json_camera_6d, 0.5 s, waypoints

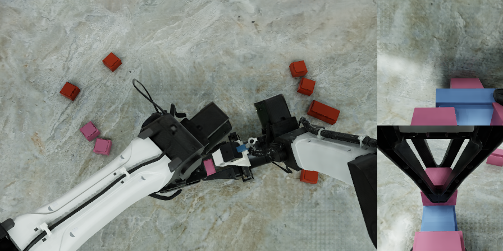R 38 94 709, -92 34 21, -27 -92 29, 31. L -25 103 675, -2 31 95, 96 -27 11, 31. Camera 742, 0 -29 -96
{"right": {"position": [0.038, 0.094, 0.709], "rotation": [-0.288, -0.206, -0.935, -0.274, -0.918, 0.286], "gripper": 0.031}, "left": {"position": [-0.025, 0.103, 0.675], "rotation": [-0.290, -0.912, 0.291, 0.957, -0.271, 0.106], "gripper": 0.031}}

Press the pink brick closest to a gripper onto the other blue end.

{"right": {"position": [0.038, 0.094, 0.709], "rotation": [-0.287, -0.204, -0.936, -0.274, -0.919, 0.285], "gripper": 0.000}, "left": {"position": [-0.025, 0.105, 0.678], "rotation": [-0.295, -0.910, 0.290, 0.955, -0.276, 0.106], "gripper": 0.000}}
